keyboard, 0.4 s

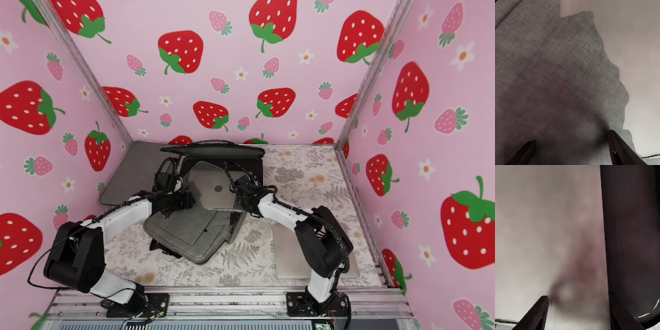R -25 808 445, -20 86 47, 95 28 -12, 60. L -277 808 451, 22 87 44, 96 -27 6, 62. Camera 879, -2 78 63, 100 2 0

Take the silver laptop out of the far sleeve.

R> a3 s25 x1 L> a3 s25 x1
